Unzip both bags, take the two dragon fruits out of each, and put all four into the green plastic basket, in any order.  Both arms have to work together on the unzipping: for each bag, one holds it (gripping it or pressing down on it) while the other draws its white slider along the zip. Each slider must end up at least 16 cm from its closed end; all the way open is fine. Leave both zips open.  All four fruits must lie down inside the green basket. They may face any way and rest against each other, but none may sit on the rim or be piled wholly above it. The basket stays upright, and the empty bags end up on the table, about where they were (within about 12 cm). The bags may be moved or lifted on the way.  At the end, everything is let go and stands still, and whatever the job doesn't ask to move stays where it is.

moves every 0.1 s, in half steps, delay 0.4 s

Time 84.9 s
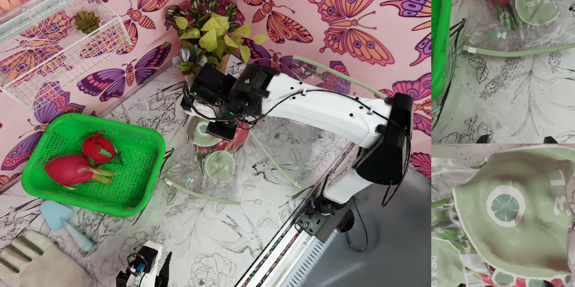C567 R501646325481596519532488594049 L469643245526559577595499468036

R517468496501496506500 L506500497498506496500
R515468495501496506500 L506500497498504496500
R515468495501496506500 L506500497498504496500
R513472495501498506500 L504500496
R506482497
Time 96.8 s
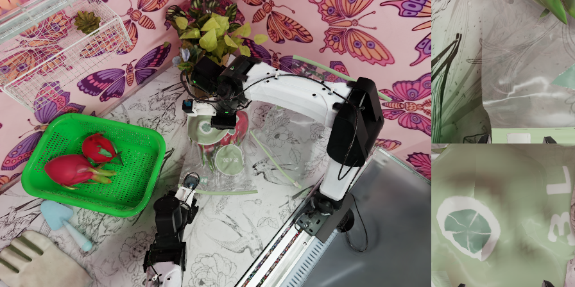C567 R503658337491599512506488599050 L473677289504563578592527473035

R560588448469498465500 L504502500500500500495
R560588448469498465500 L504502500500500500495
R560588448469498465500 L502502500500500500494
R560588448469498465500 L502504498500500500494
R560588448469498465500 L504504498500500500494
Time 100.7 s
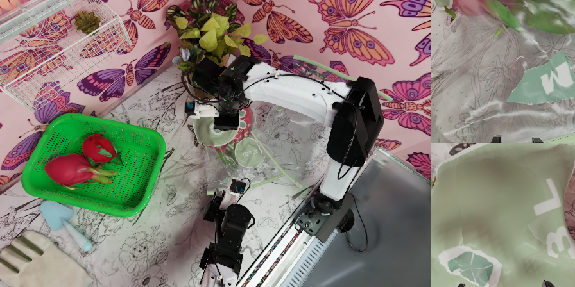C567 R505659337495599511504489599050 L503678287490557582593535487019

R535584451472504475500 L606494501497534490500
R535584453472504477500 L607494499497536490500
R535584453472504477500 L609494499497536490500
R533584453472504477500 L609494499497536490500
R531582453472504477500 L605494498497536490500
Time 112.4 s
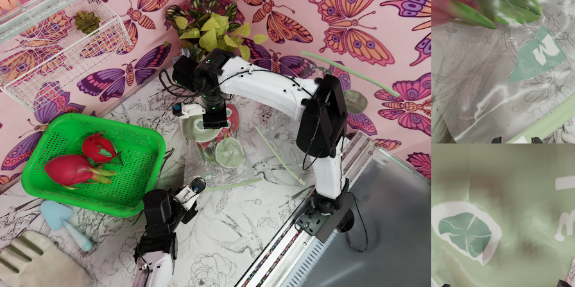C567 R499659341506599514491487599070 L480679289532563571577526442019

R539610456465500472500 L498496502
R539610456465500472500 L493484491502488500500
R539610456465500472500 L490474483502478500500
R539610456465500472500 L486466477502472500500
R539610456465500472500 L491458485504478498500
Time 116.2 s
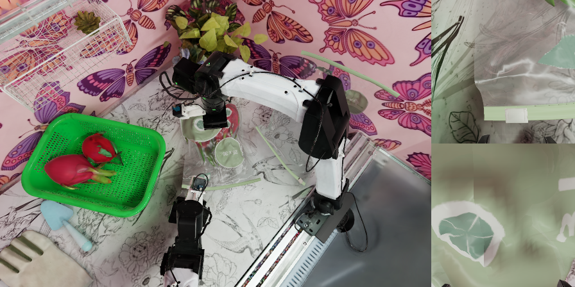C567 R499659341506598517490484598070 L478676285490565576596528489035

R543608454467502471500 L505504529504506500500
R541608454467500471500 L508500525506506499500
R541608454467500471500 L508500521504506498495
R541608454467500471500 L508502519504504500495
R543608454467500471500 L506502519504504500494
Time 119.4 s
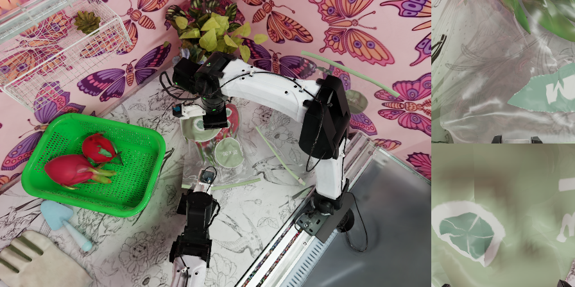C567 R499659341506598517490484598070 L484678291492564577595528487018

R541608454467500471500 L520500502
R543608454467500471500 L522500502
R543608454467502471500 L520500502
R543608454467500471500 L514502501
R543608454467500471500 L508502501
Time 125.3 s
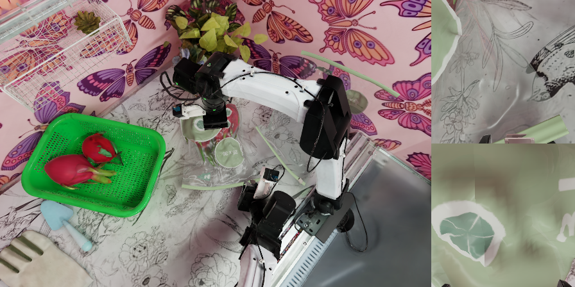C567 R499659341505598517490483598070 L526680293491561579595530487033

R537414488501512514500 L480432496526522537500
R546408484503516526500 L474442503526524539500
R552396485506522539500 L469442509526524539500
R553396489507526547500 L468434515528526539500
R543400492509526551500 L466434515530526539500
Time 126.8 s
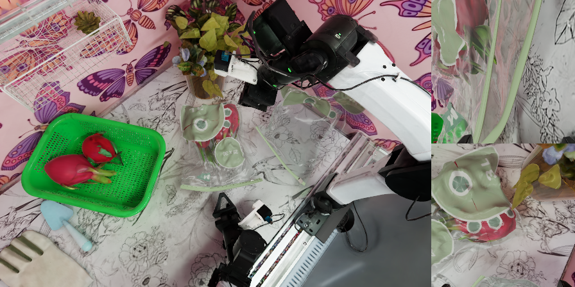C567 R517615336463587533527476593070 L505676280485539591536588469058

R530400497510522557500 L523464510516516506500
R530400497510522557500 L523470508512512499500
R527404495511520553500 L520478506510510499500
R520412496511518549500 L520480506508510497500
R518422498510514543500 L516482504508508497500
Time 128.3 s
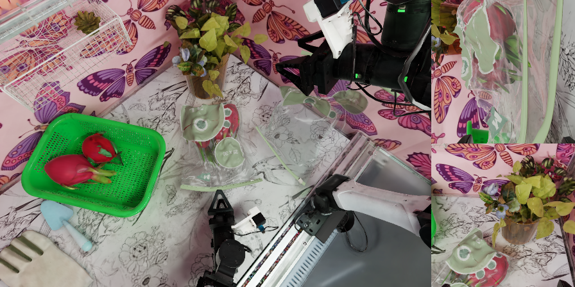C567 R533582332434548558565496576070 L502669282495524597514596476058

R506462501511504515500
R502468502509502513500
R502468502509502513500
R502470502509502511500
R502470502509502511500
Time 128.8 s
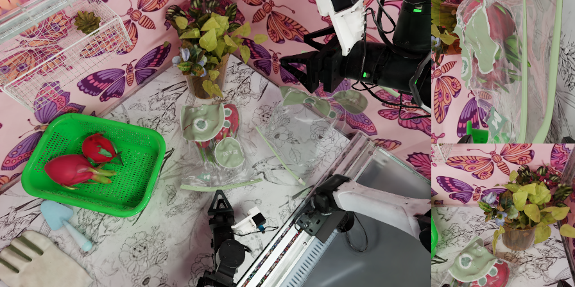C567 R534579332434544561567500574070 L502669282495524597513596476058

R502472502509502509500
R502480502507500507500
R500490502
hold
hold
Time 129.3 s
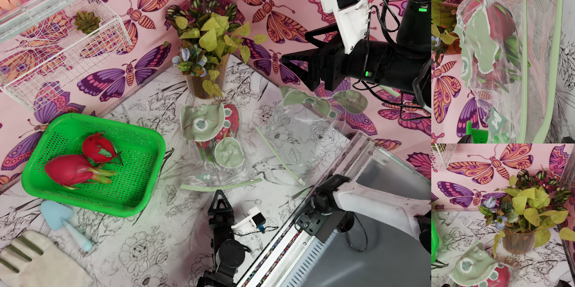C567 R534577332433541562568500573070 L502669282495524597514596476058

R498506500
R500506500
R500506500
R500504500
R500504500
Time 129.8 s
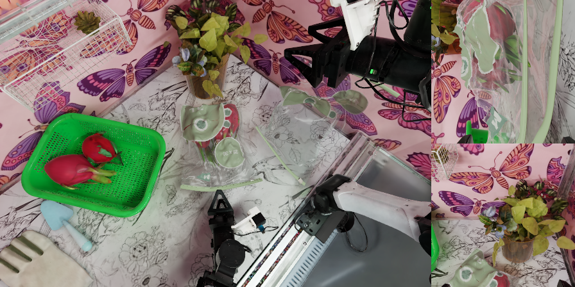C567 R534574332432537563568500573070 L502669282495525597514596476058

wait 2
L500496518
L499496534
L498494542
L496496544
L494510536
L497520532
L497520534
L496516536
L495514546
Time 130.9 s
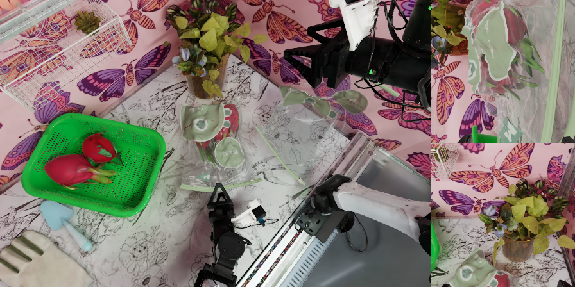C567 R534575332432537563568500573070 L502666287495523597515596478058

L495514554
L494516560
L494518562
L497492534495500506500
L499468506495502506500
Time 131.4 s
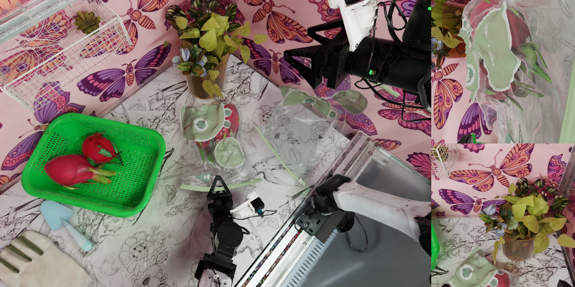C567 R534575332432537563568500573070 L501667293495523597516596478059

L499440492495502506500
L501406492
L500394496
L500404498502502504500
L498414502506500505500
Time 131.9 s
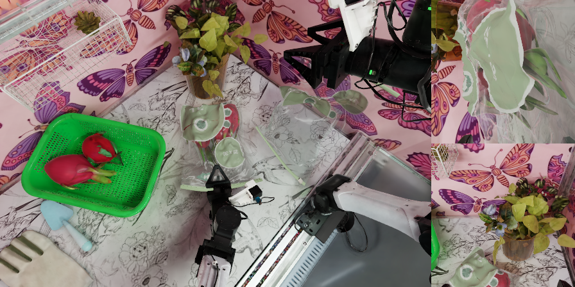C567 R534575332432537563568500573070 L500666299494526596515596475059

L499410508510502505500
L496402518516500506500
L495392526520500504500
L490386535524500504500
L486388541524500504500
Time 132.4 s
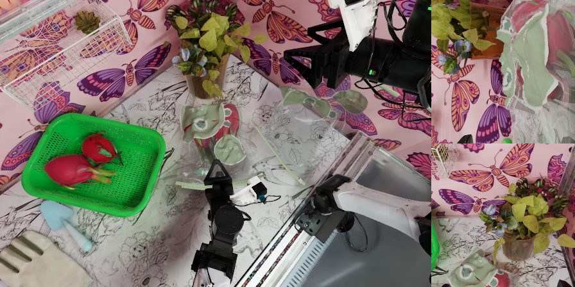C567 R534575332432537563568500573070 L500648298494523597515596478059

L483392549524500504500
L485394553524500504500
L486404561524502504500
L487424567521502506500
L486450577518502506500
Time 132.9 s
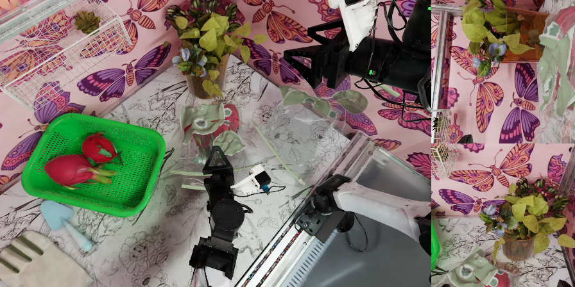C567 R534575332432537563568500573070 L499633303494513599514598488059

L486468583515500508500
L485472587518500506500
L485468589520502506500
L485472591520502506500
L483476591520502506500
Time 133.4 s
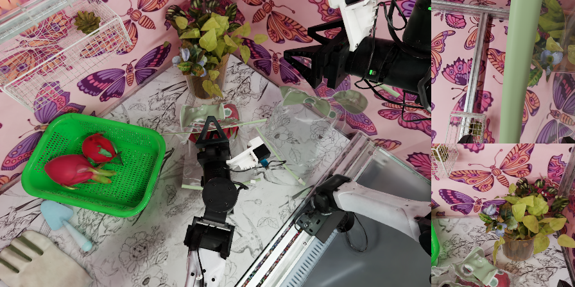C567 R534575332432537563568500573070 L496615314494498600515599503059

L490484535516500506511
L498492478510500505511
L505494434506500503506
L504474416508500501500
L504448422515498487495
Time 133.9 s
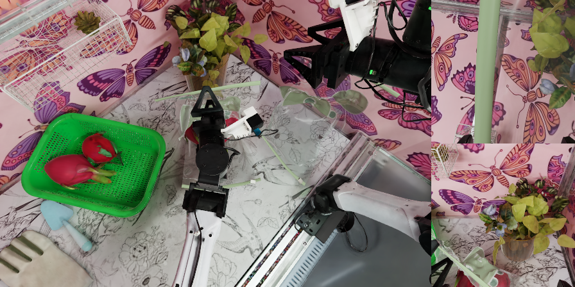C567 R534575332432537563568500573070 L493610331494489599513598512061

L505446432517494476495
L499476450512490461494
L492510459505486452494
L489528467499486448494
L485530466498484443494
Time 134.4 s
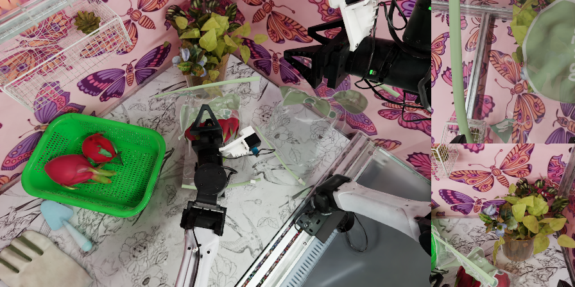C567 R534575332432537563568500574070 L493617320495494600514599507066

L485522466500484442494
L487520467498482440494
L489526467496484439494
L489536467494484439494
L489542467494484441495
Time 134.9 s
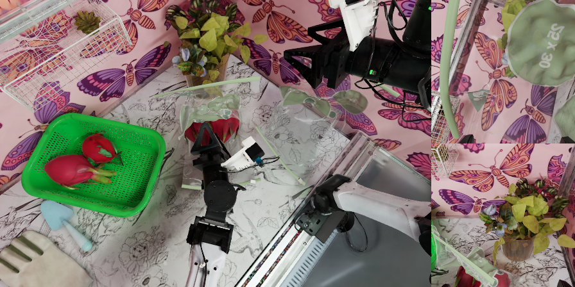C567 R534575332432537563568500574070 L494625313487500599539592505056

L489546467492484441500
L491544467492484441500
L493542467492484441500
L493542467492484441500
L495544467492484443500
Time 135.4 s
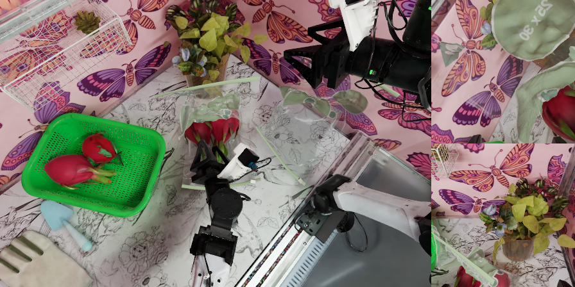C567 R534575332432537563568500574070 L494634307481511598568573505046

L495548465492484443500
L497548466492486443500
L499544470491488445500
L501536474493490451500
L502526480496492457500
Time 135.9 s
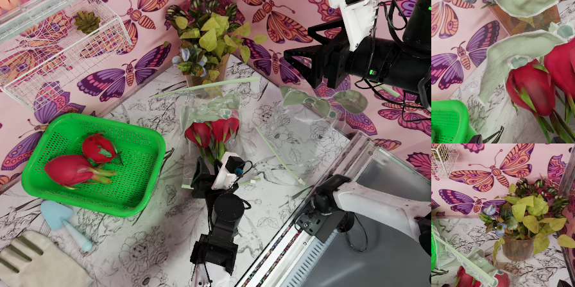C567 R534575332432537563568500574070 L493645300480526594589546507046

L503512486499494472500
L503508490498496476500
L503504492500496480500
L501506490498496480500
L499508490498496482500
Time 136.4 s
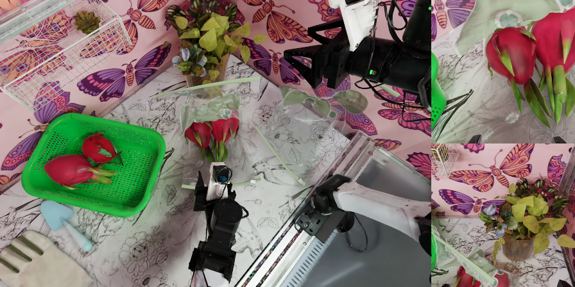C567 R534575332432537563568500574070 L493655294482538591598519511046

L499506490498496484500
L497506492500498484500
L497502494499498486500
L494498495501498492500
L494490499
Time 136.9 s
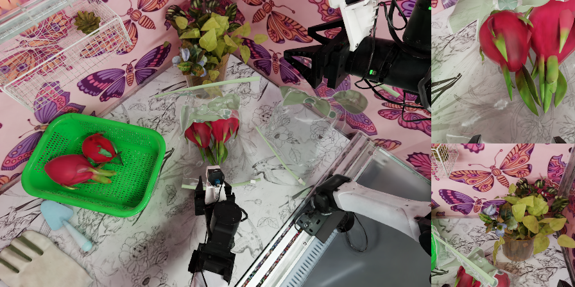C567 R534575332432537563568500574070 L494658293485542589599506514046

L494488501
L494486501
L494486501
L494486501
L494488501
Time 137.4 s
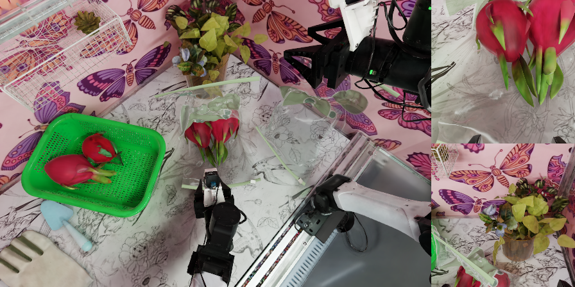C567 R534575332432537563568500574070 L495660291487545589599500515046

L496494502
hold
hold
hold
L502514522496490500500
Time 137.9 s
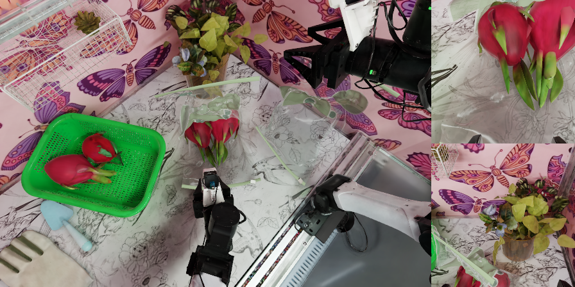C567 R534575332432537563568500574070 L494659291487543589599499515046

L504526545492482497500
L505538567490474497500
L505558573486468497500
L502572562482464498500
L504574559480464498500
L501572554482464500500
L497572552482466500500
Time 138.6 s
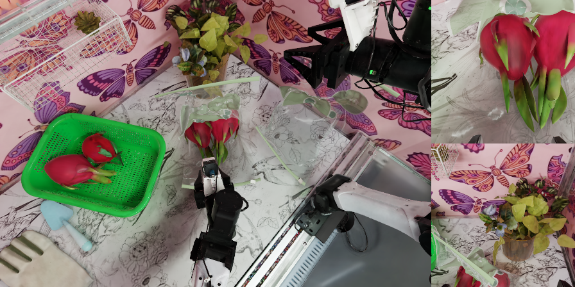C567 R534575332432537563568500574070 L494658299481544588597498522046

L490576537484472502500
L485578525486480503500
L480576516487488505500
L482572518492492503500
L482562520494494503500
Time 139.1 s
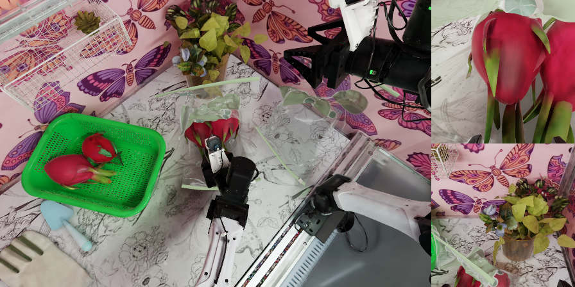C567 R534575332432537563568500574070 L496666314467550580592496540046

L482554520496494504500
L488540517
L495532512
L499526506498498502493
L499528506498498502493
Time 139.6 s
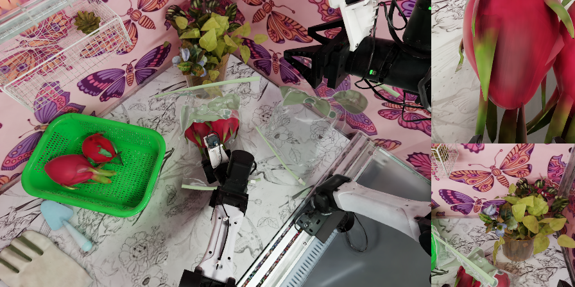C567 R534575332432537563568500574070 L494675318463554576590499544046

L499528506498498502486
L500528504498498502486
L500526502498498502486
L498516500500498502486
L500504502502498502486
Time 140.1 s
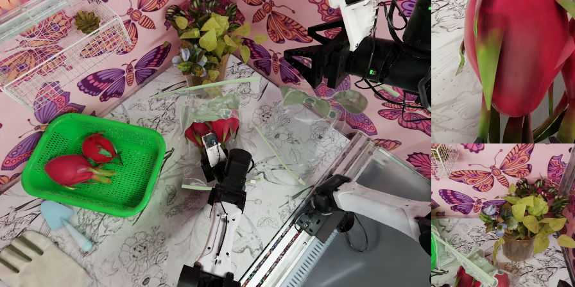C567 R534575332432537563568500574070 L493676319463554576589499545037

L500500502502498500489
L500500500500498500490
L500500500500500500490
L500500500500500500491
L500500500500500500494
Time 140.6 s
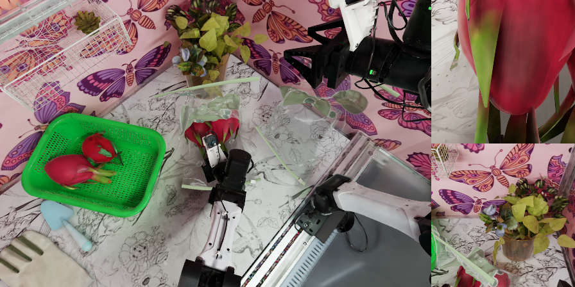C567 R534575332432537563568500574070 L493679319462554575589500545016

hold
L503490486
L509480473
L513476453
L513470435
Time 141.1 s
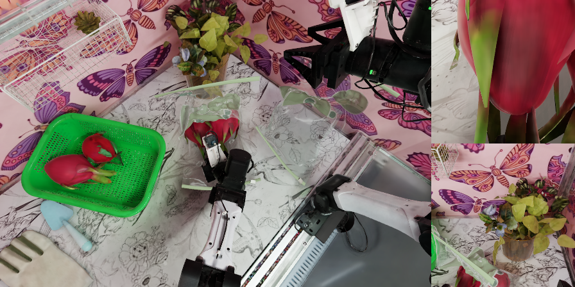C567 R534575332432537563568500574070 L493680320462554575589500545015

L515452429
L515436431
L508416437
L500400438
L494390439506498499490
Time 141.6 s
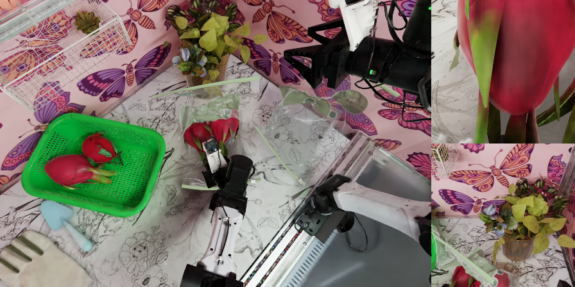C567 R534575332432537563568500574070 L493680314461554574589501546015

L490394439
L484402436500502500490
L479410434496504500490
L475416431492506499490
L477418431492508499490
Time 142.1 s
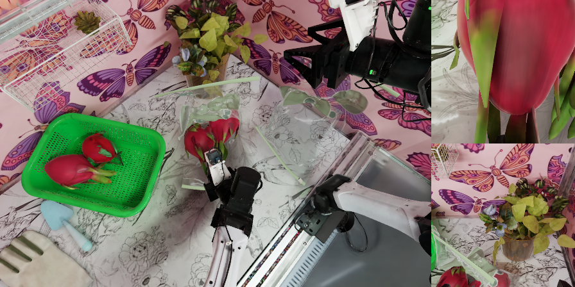C567 R534575332432537563568500574070 L495668303462555574589501545015

L472426435488512499490
L460436438486512499490
L447448446482516498490
L441458450480518498490
L436464455476522498490
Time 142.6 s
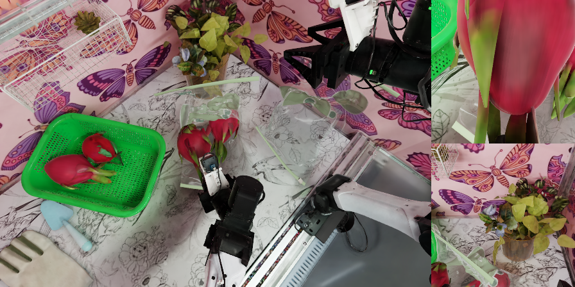C567 R534575332432537563568500574070 L492652293463555575590500544015

L436470457476526496490
L435468463476530496490
L439460472479532494490
L444450480481534492490
L447448485481536492490
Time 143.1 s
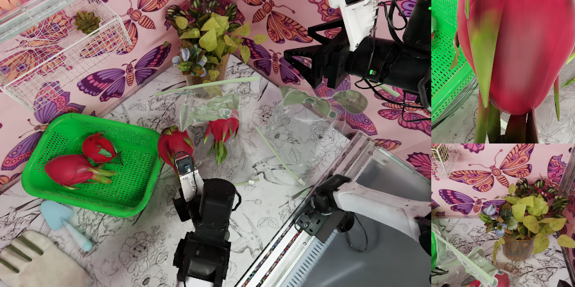C567 R534575332432537563568500574070 L479643286467562571591503540015

L447458489479540490490
L449474491475540491490
L448498497469542489490
L452514497465544488490
L458516496465544488490
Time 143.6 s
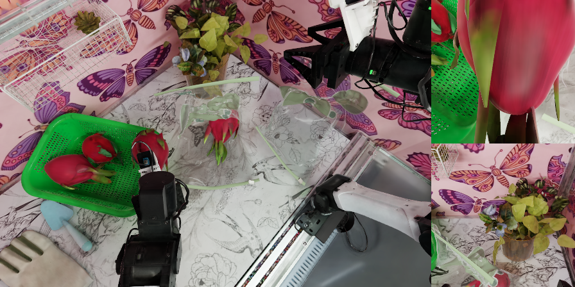C567 R534575332432537563568500574070 L461638284476572564595505530015

L469510493469540489490
L483506490475536487490
L504502484481530488490
L508502483483526488490
L506500482485522488490
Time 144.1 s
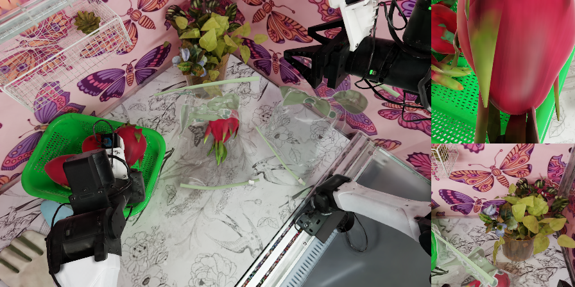C567 R534575332432537563568500574070 L444636288487583555599506515015

L501498490489520489490
L497500488489516489490
L501500486489514489490
L503498488491514489490
L505498488491514489490
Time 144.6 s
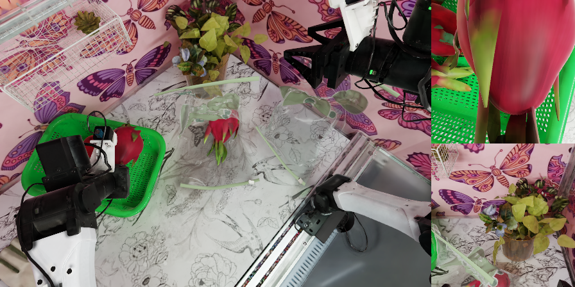C567 R534575332432537563568500574070 L439636289495588547600505502015

L505498488493514489490
L509500487493512489490
L514500483495510489490
L518498486497508490490
L519494490499508490490
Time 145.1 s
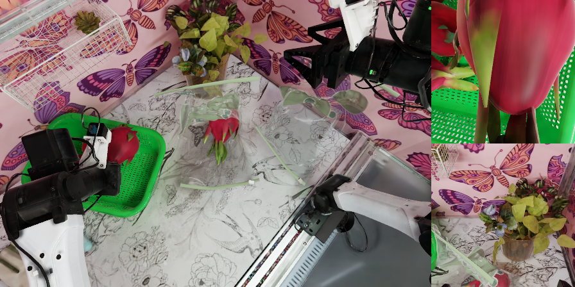C567 R534575332432537563568500574070 L435636290497590543600504497015

L517494492501506490490
L517494492501506490490
L513494493501506492490
L509494493501504494490
L507494495
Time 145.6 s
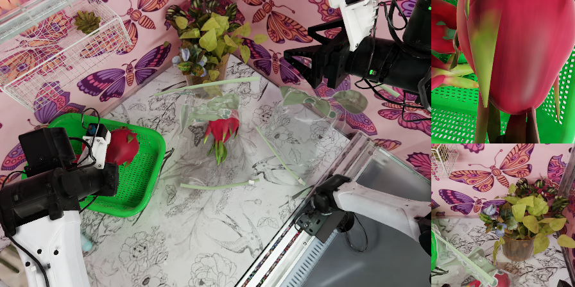C567 R534575332432537563568500574070 L434637289499591540600503495015

L504494498
L502494498
L500494498
L500494498
L500494498
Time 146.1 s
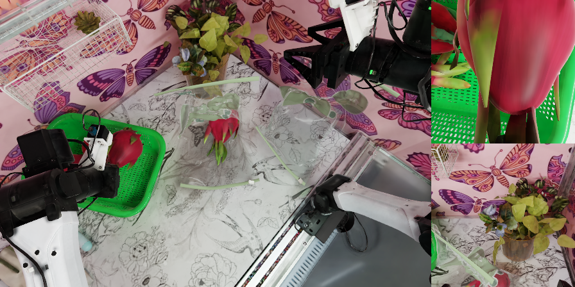C567 R534575332432537563568500574070 L436637288504591540600499493015

L500494498
L500494498
L500494498
L500492500
L500490500
L498490502
L498492502
L498494502
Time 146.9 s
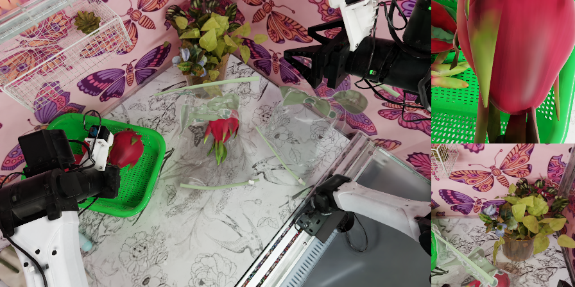C567 R534575332432537563568500574070 L436637288505592540600498492015

L498496502
L498496502
L498496502
L498496502
L498496502
L498524502
L496552502
L496578500498500502490
L491588507
L486590515
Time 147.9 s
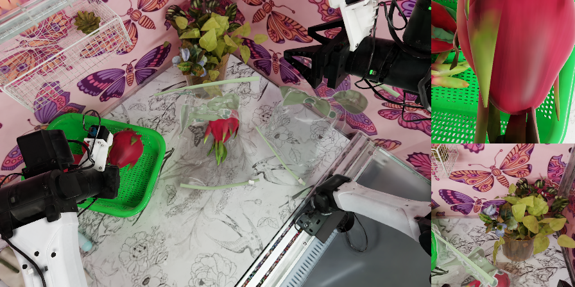C567 R534575332432537563568500574070 L436637288505591540600498492014

L487588513
L487574513504500504490
L487564513506500505490
L487552513506500505490
L489556507
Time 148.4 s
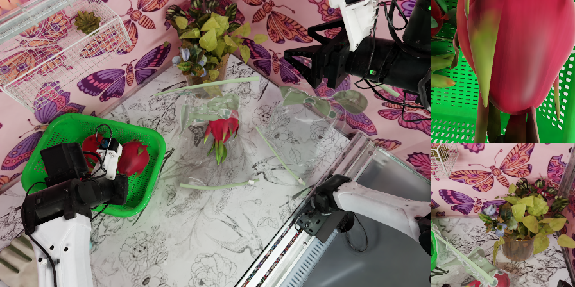C567 R534575332432537563568500574070 L437652286506593537600497493014

L491548505
L494544503
L494536501
L496530498
L496526496496500500524
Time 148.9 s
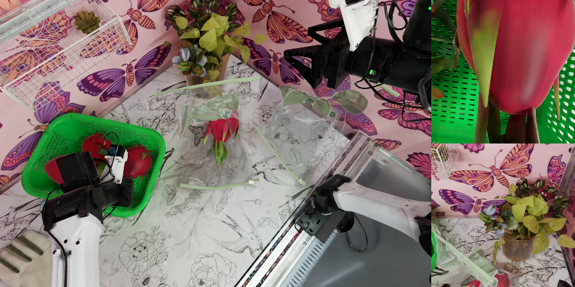C567 R534575332432537563568500574070 L436662287505592539600498492014

L497528494496500500524
L499528492494500499517
L499528490494500497500
L499526490494500497500
L499522492
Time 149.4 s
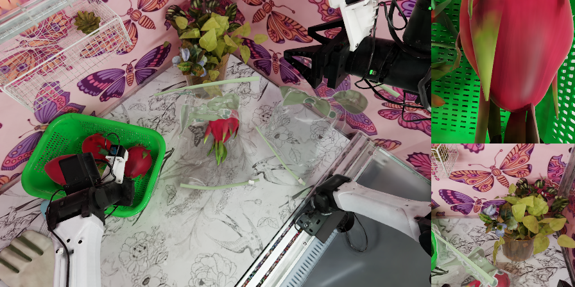C567 R534575332432537563568500574070 L435663288504591541600499492028

L500518496
L502514498
L503492492
L502470484
L500450476
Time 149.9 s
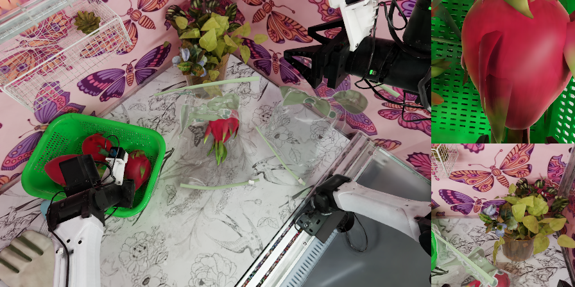C567 R534575332432537563568500574070 L435665287504591540600499492037

L501428470
L501404466
L504388464508500501500
L523396474516502502519
L542414486522502500519
L568440499528502497509
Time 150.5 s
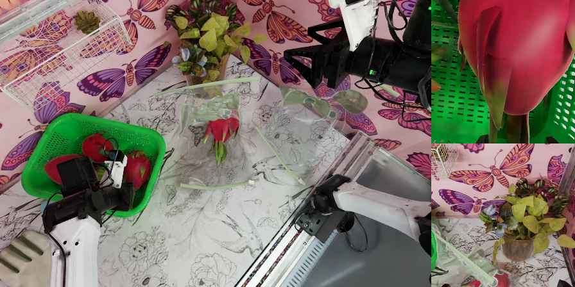C567 R534575332432537563568500574070 L435664284505593536600498493037

L581460514533502493500
L593464533539502494500
L590456545547500495500
L584450547551498495500
L580444548551498495500
